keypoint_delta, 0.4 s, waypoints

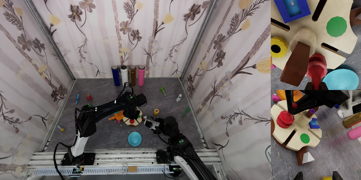R 108 734 343, -57 45 68, 36 -61 71, 36. L -23 766 376, 1 100 4, 92 0 -39, 12. Camera 877, 0 77 64, 100 0 0

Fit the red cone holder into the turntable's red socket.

R500500500502497503498503497 L498498503488499494519500498
